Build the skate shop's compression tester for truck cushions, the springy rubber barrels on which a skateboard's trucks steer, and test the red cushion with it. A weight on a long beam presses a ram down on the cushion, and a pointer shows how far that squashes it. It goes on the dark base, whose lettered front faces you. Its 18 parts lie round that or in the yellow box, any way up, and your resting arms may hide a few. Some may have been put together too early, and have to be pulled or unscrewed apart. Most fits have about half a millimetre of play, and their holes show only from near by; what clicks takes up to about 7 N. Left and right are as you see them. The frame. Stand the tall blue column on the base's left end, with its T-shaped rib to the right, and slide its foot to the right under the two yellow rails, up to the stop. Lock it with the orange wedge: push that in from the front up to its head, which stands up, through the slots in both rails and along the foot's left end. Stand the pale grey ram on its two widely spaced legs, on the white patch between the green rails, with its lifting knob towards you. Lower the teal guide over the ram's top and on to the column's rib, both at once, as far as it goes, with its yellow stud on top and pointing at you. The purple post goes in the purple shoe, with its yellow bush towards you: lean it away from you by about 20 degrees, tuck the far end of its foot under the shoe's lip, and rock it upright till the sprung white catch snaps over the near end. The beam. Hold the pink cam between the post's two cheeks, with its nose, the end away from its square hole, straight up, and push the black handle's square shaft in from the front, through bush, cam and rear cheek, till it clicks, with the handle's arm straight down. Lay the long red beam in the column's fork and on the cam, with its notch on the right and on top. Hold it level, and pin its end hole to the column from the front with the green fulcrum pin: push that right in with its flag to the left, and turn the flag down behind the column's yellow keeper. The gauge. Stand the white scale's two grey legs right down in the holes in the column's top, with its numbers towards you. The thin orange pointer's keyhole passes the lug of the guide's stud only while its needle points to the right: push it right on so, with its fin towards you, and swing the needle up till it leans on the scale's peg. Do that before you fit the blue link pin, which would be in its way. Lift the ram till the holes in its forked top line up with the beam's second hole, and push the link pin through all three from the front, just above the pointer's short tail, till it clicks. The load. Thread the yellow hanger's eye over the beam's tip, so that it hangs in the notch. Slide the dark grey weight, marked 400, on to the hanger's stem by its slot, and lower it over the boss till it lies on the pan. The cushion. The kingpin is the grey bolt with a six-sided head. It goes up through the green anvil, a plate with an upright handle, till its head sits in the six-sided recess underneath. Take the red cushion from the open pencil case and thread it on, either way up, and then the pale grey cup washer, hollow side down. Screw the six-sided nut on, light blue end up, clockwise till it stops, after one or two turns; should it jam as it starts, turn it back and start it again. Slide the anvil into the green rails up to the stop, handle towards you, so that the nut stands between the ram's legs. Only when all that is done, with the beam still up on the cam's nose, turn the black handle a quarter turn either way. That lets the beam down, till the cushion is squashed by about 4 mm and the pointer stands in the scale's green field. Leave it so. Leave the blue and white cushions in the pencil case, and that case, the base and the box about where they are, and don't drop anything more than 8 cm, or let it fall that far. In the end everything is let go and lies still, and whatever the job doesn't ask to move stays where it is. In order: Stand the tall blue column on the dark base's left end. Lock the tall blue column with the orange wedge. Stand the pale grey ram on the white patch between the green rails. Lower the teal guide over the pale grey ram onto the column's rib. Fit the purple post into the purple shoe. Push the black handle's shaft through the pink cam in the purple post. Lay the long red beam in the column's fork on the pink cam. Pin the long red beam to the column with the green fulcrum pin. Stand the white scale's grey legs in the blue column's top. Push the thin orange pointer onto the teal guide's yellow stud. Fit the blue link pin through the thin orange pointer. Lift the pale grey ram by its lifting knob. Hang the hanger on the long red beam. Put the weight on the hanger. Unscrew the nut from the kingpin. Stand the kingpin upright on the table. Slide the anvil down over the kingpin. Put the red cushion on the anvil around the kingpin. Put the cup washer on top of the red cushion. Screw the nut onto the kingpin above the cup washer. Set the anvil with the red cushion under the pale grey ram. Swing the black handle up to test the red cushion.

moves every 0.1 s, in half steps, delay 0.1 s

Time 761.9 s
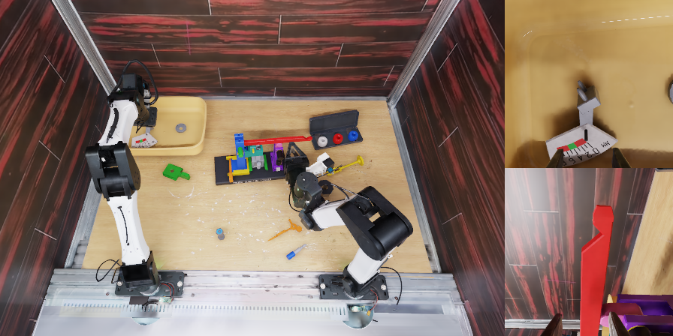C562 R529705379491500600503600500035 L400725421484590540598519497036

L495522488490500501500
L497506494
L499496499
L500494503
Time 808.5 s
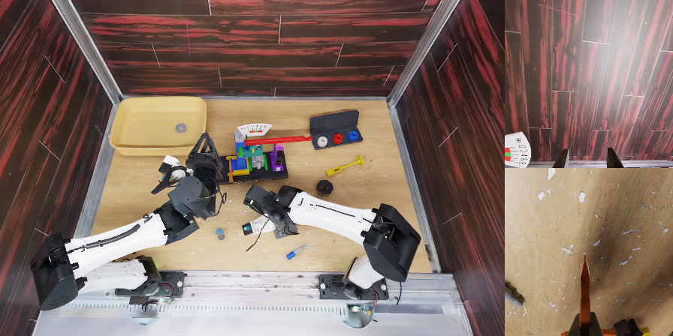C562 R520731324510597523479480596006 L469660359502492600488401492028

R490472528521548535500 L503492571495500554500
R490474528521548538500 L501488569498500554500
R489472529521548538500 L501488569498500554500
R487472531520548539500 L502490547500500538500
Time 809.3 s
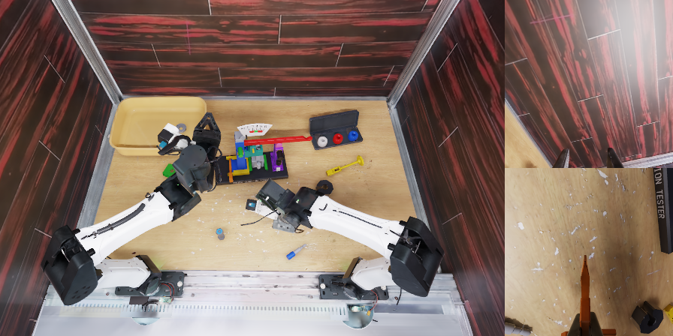C562 R519724330495593536528467590006 L469661374505498600526404496028

R484470533519546545500 L494482505
R484470533518546546500 L494486505
R482468536518546546500 L496494504
R483468538518546549500 L497500503
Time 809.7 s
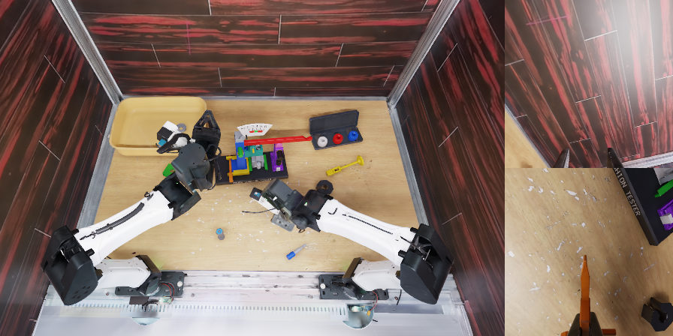C562 R518722332487589543551468580006 L469659374505497600527404495028

R483466538519546550500
R483466538518544552500 L497496500
R481462539518544552500 L497496500
R483466535517534542500 L497496500
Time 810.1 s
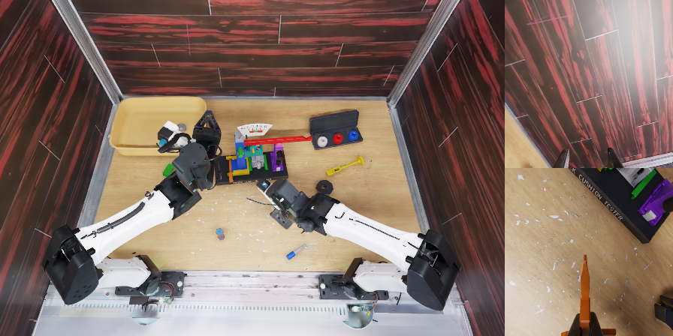C562 R518720335481584551571476566006 L469660375505497600527404496028

R483468532515530540500
R483468532515530540500
R486468532514528539500
R486466532515530540500
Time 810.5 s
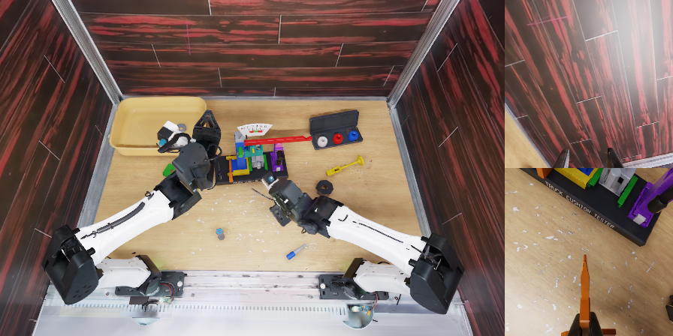C562 R517718337477580555581484557006 L469659375505497600527404496028

R487464533515530543500
R487466531515528540500
R488468528514522533500
R486468523515514525500
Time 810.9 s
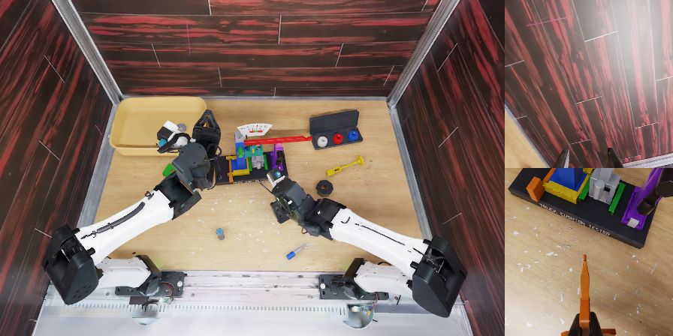C562 R517717339474576560589495546006 L469659375504497600527404495028

R489472521512510519500
R492474518512508516500
R492476515512506513500
R492476515511506512500
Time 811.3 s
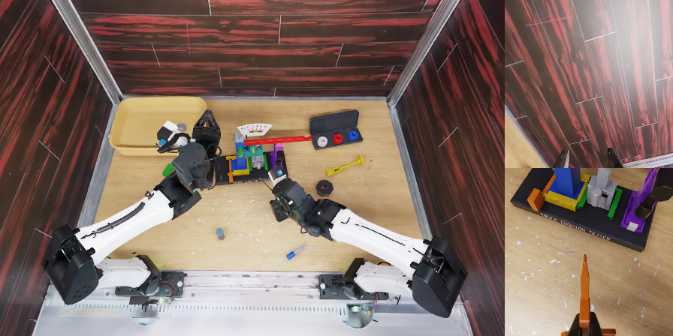C562 R516716341472573562591499542006 L469659375504496600527404495028

R494478514509504510500
R494484511507504507500
R495490507504502504500
R498496504
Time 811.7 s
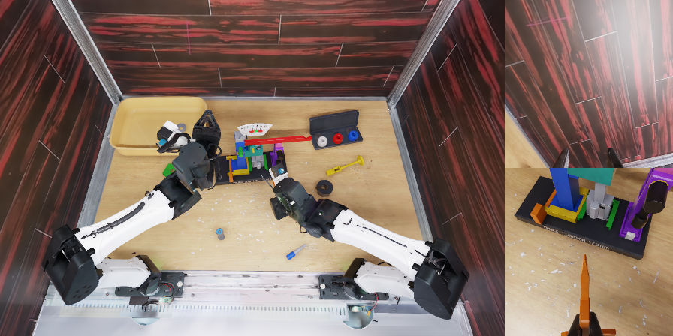C562 R515714342470569565592501540006 L469659375504496600527404495028

hold
hold
hold
R498496504501508513500
R497492511502518526500
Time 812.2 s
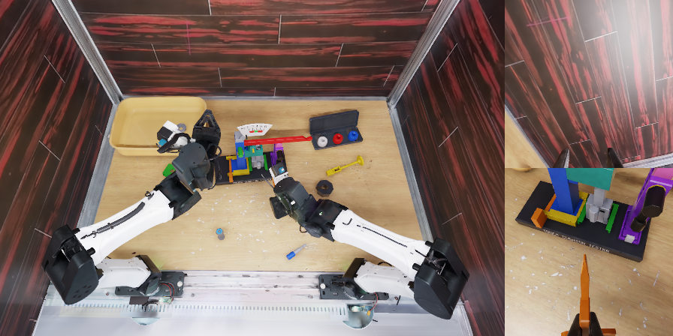C562 R515713343470569566592502540006 L469659375504496600527404495028

R496490517504524537500
R493484522505528544500
R493480525506530548500
R490476528506530551500
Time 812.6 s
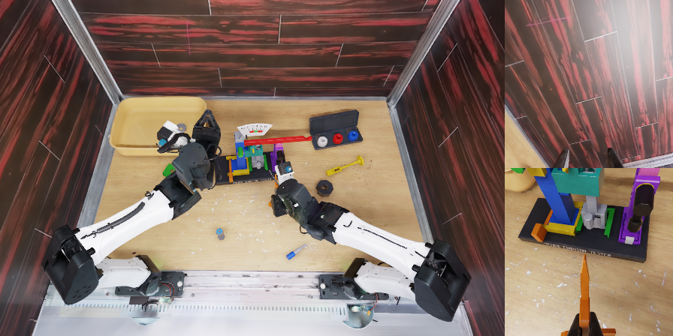C562 R515713344467563570594516529006 L469659375504496600527404495028

R490476528506530554500
R489474529506528554500
R489474529506528554500
R489474529506526554500
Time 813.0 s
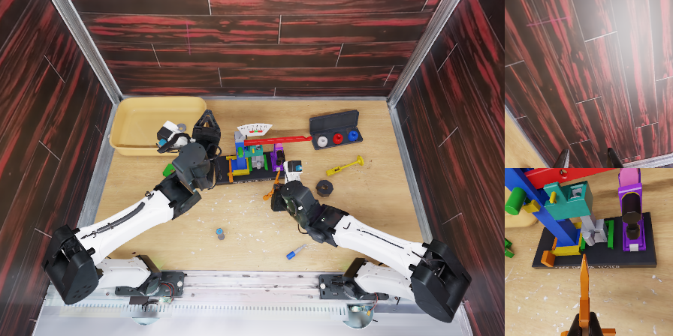C562 R514712348464554577591538516006 L469659375504496600527404495028

R490478531505526555500
R490484531505524555500
R490486531505522555500
R489484532505522555500
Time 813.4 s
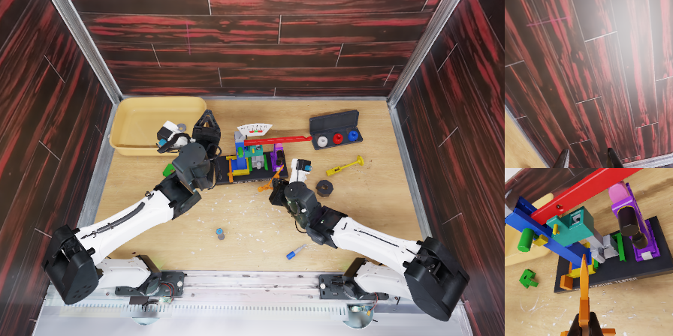C562 R513710351463544582582557507006 L469659375504496600527404495028

R489480532506520557500
R489478532506520557500
R492478532507518558500
R492478532507516558500
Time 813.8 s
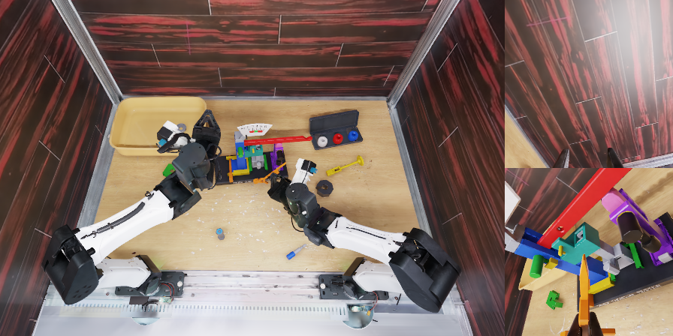C562 R512709356462533586565576499006 L469659375504496600527404495028

R492478532507516558500
R492478532506514560500
R490478534507512561500
R493480534507512561500
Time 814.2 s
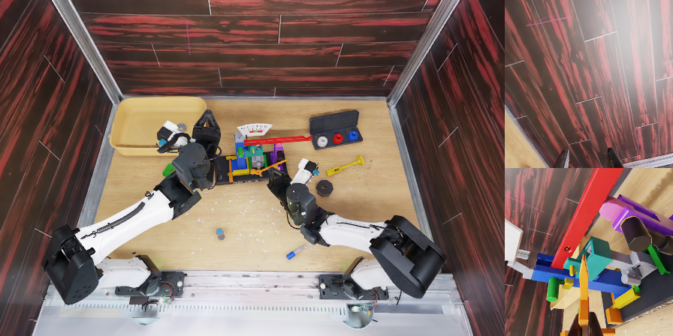C562 R511708361463520591539592496006 L469659375504496600526404495028

R492480532509510560500
R493478531509508560500
R493482531509506551500
R493484531510504543500
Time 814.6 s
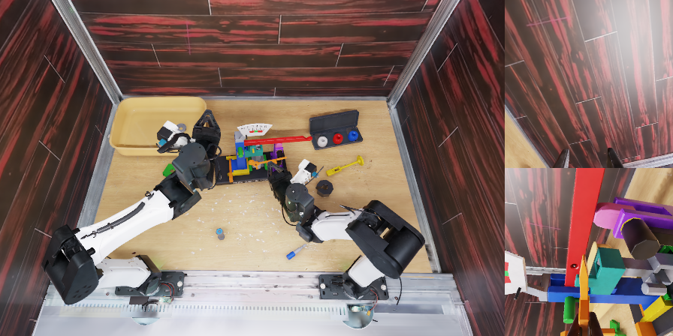C562 R510708365464510593516599495006 L469659375504496600526404495028

R492488527509502527500
R490488525509500519500
R489490521508498512500
R489498518505496506500
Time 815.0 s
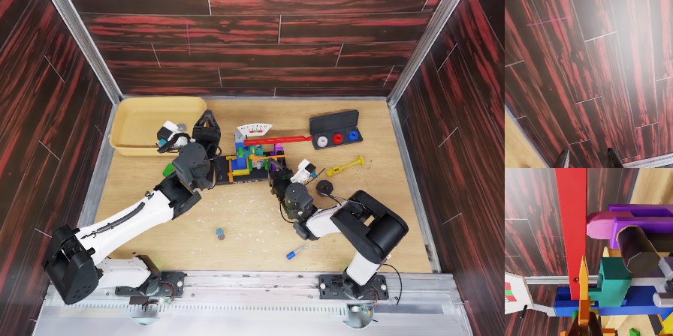C562 R511709369467503594501600497006 L469659375504496600526404495028

R488504516503496503500
R485508516504494502500
R484508515503494500500
R484506509503494500500
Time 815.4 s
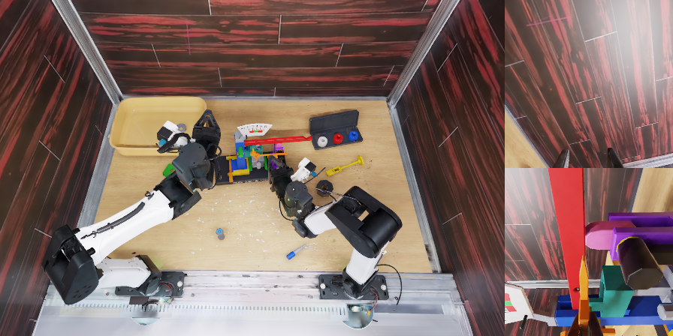C562 R512709372469501595498600498006 L469659375504496600526404495028

R486500505503494500500
R484498504503494500500
R484502504501494499500
R484502504501494499500
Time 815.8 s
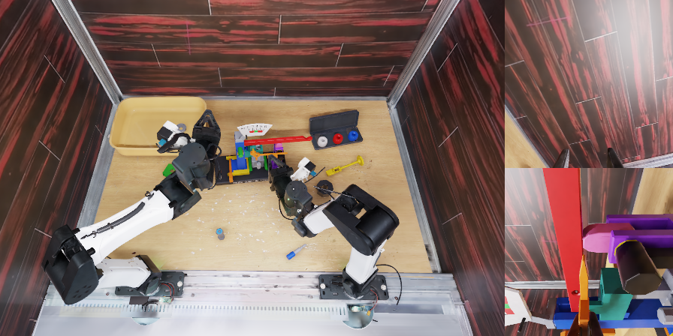C562 R511709373469500595498600499006 L469659375504496600526404495028

R487504501501494499500
R492502500
R494500500
hold
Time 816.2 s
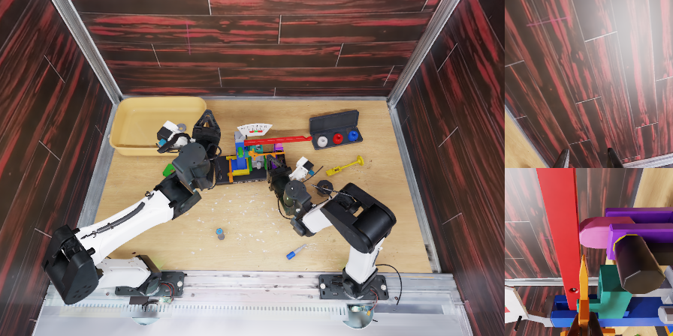C562 R510710373467500594498600499006 L469659375504496600526404495028

hold
hold
hold
hold
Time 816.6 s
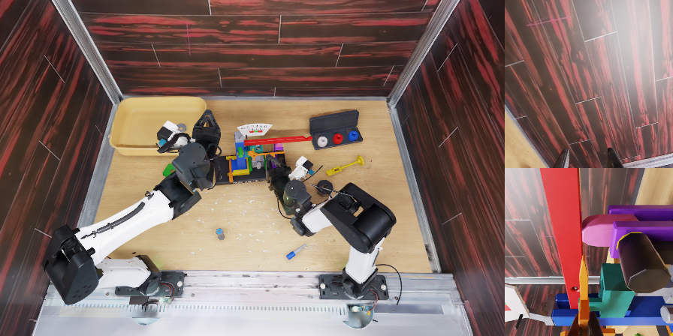C562 R510710373466500594498600500006 L469659375504496600526404495028

R500502503
R498504504
R498502507
R500500508
R501498507
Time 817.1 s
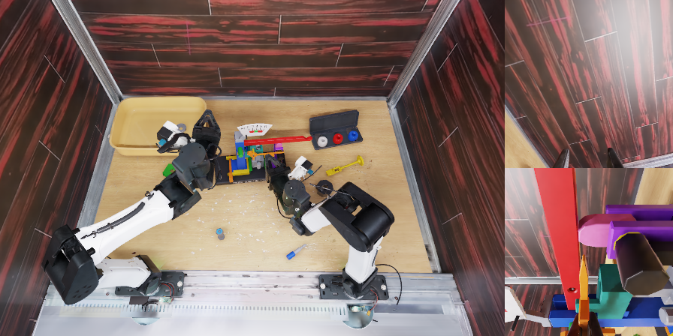C562 R509710374466500594498600500006 L469659375504496600526404495028

R503500506
R501504501
R501504501
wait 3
R501502501
R501502504
R500502506
R500504506
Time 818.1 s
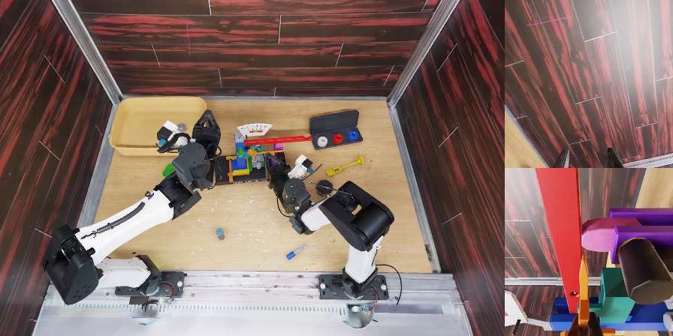C562 R509710375466499594498600500006 L469659375504496600526404495028

R500506506
R500504506
R500502503
hold
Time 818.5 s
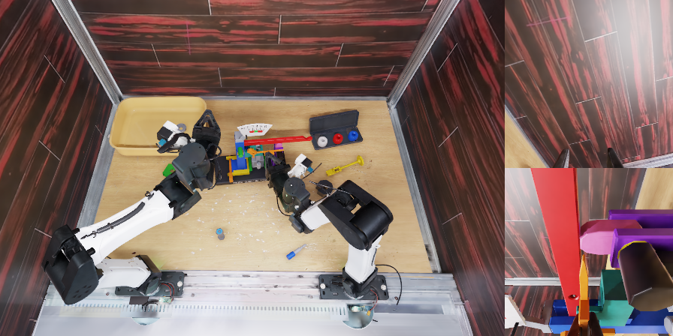C562 R509710376466499594498600500006 L469659375504496600526404495028

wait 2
R501502504497500500500
R501502507
R500502508
R500502508
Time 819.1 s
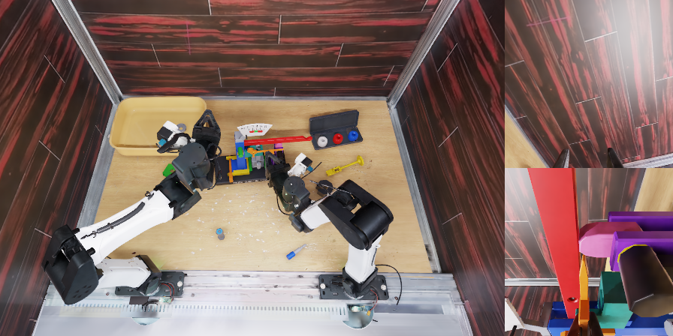C562 R509710376466500594498600500006 L469659375504496600526404495028

R500502508
R500502511
R500502511
R500502511
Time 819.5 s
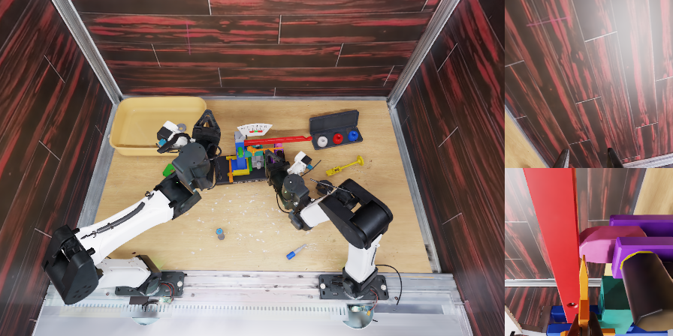C562 R509710378466500594499600499006 L469659375504496600526404495028

R500502506
hold
hold
hold
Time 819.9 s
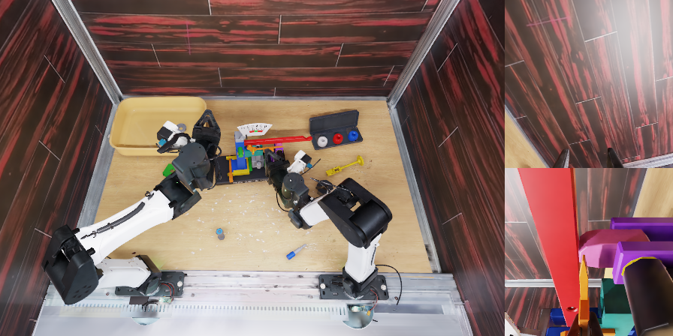C562 R509710379466500594499600499006 L469659375504496600526404495028

R500496503499502487500
R500490503501502472500
R501490501503502470500
R500488500502502460500
R499486499503502453500
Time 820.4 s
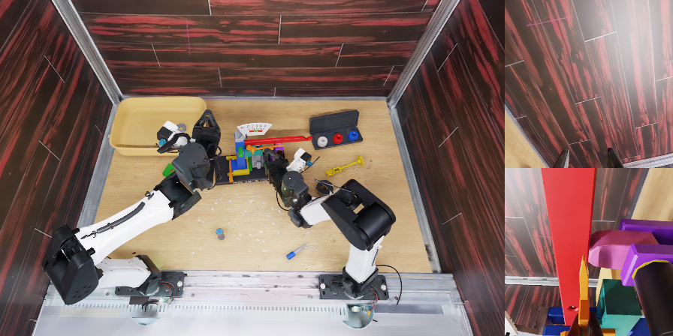C562 R509709379466502594505600500006 L469659375504496600526404495028

R499486499503504459500
R497486497503504456500
R499486499505506452500
R500488500505508458500
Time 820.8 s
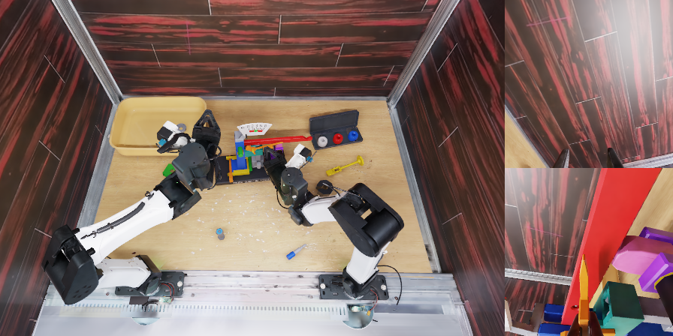C562 R508707379466506594522598501006 L469659375504496600526404495028

R499486499505508455500
R497486497503508451500
R499488496503506456500
R497488497503504453500
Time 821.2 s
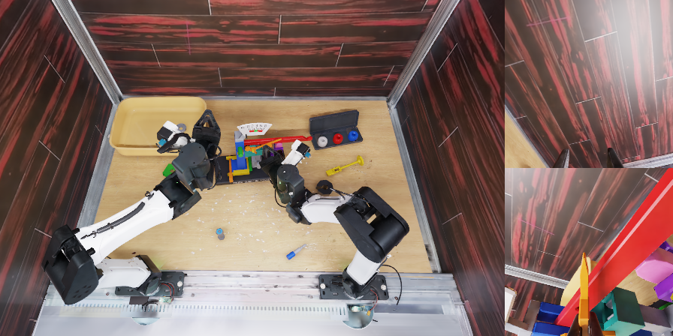C562 R508705379470511595543590503006 L469659375504496600526404495028

R496488496505504452500
R496490496503504459500
R496490496503504456500
R493490495503504451500
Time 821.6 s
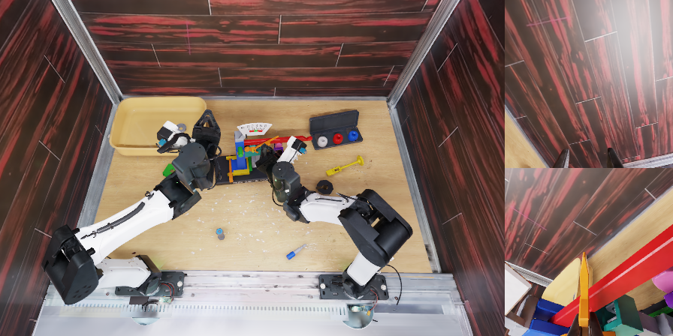C562 R507703379474514595559580505006 L469659375504496600526404495028

R496492496502502458500
R493492495502502455500
R492492494502502452500
R495494494502502460500
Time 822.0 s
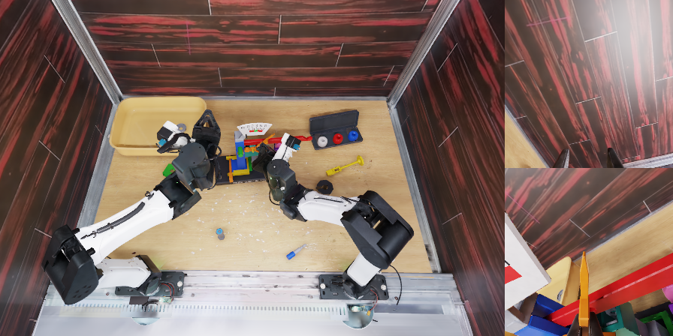C562 R506702379477517596572569506006 L469659375504496600526404495028

R493494495502502458500
R492494494502500455500
R495496494500502459500
R492498494502502458500
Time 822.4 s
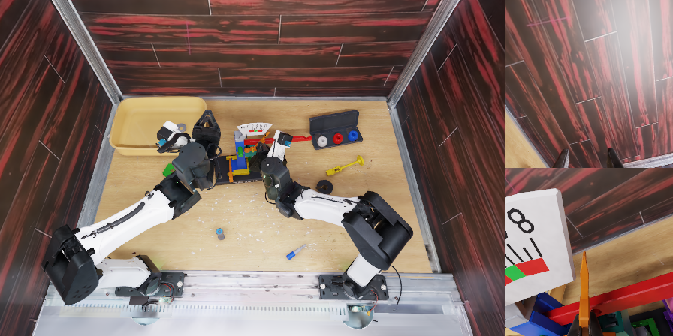C562 R504700379480519596584554506006 L469659375504496600526404495028

R490498493503502453500
R492498494502502460500
R492498494503504456500
R490500495503504453500
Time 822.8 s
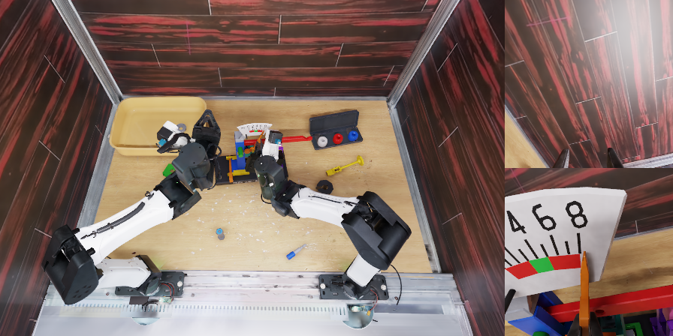C562 R502699379484522596594534508006 L469659375504496600526404495028

R492500494503504462500
R492502494503502459500
R490502495503502453500
R490502495502504460500
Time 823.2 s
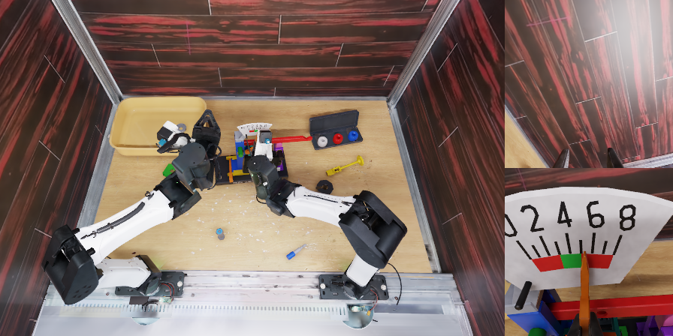C562 R500699379488523597598518508006 L469659375504496600526404495028

R490502495502504458500
R492504494503504453500
R492504494503502462500
R497504494503504473500
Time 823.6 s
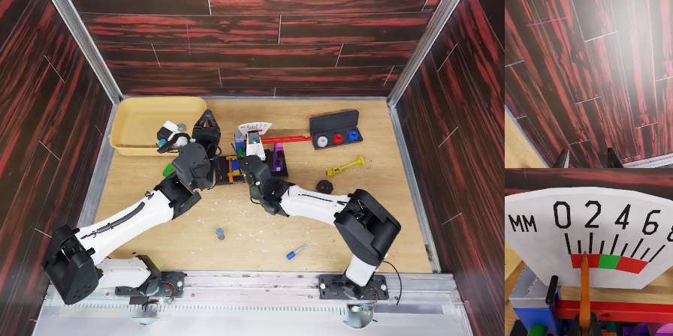C562 R498699379492523597600498508006 L469659375504496600526404495028

R502504496501504486500
R503504494500504492500
R503504494500504494500
R504504496500504494500
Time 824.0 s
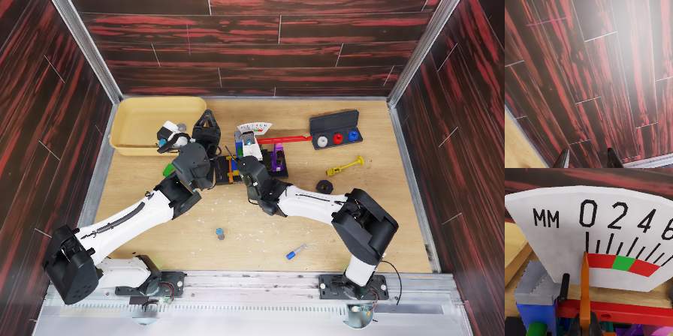C562 R497699378494523597599489509006 L469659375504496600526404495028

R504504496
R504502499
R504502499
hold
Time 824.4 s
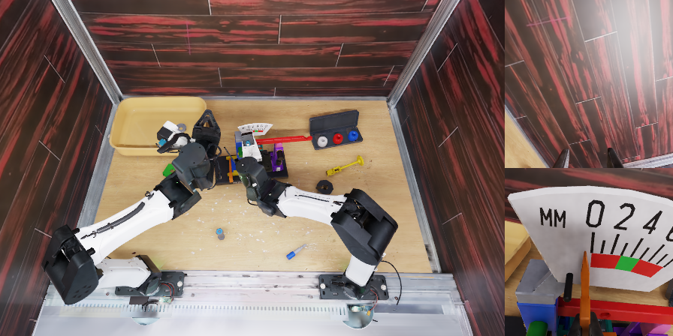C562 R497699378495523597599487508006 L469659375504496600526404495028

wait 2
R501502501
R500500500
R500500500500500500515
R500500500500500500515
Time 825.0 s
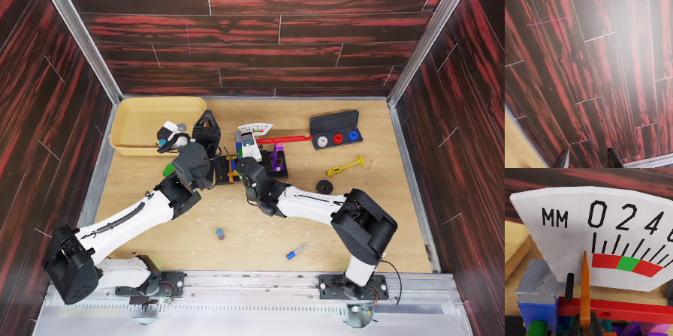C562 R497699378496523597599486507008 L469659375504496600526404495028

R499500501499498501510
R496500501
R493498501
R493496501
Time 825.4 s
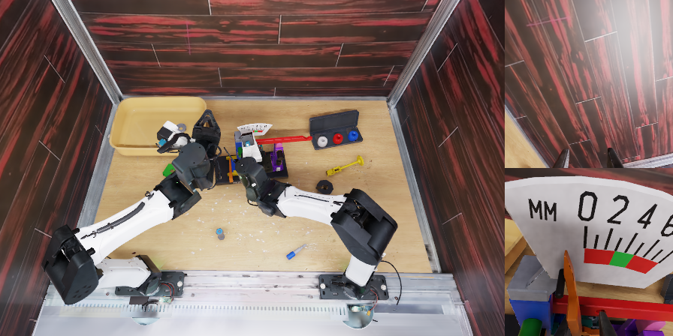C562 R498699378497523597599485506020 L469659375504496600526404495028

R493496501
R493496501
R494496500
R494496500
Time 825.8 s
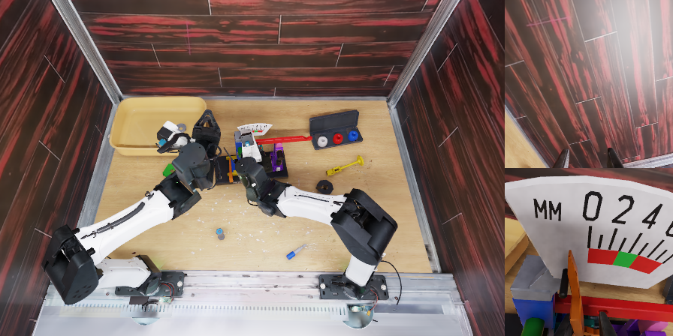C562 R497700378496524597599485507020 L469659375504496600526404495028

R497496500
R500496500
hold
hold
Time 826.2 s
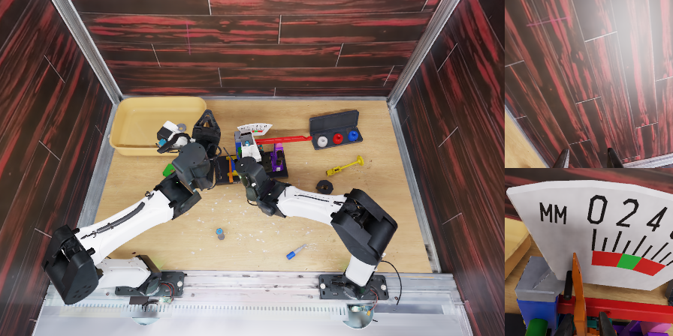C562 R497699378495524597599486508020 L469659375504496600526404495028

R501490475
R503484451
R537482460494502497500
R572482477486506491500
R577490498485508489500
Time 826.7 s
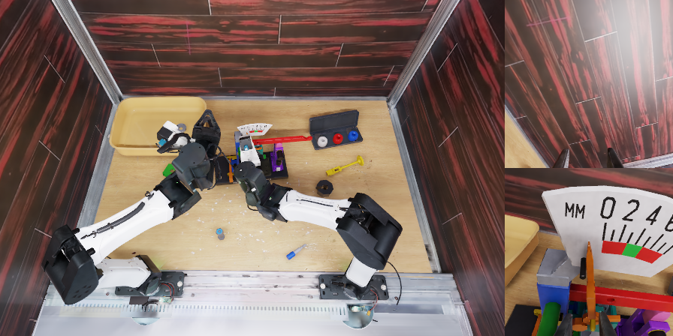C562 R497697373493525597599487511020 L469659375504496600526404495028

R584508518481508488500 L511514485500506508507
R577524524477504486500 L520528471499512517507
R582524533474502486500 L529540460499520525505
R559510519481500491500 L527526467502516520500
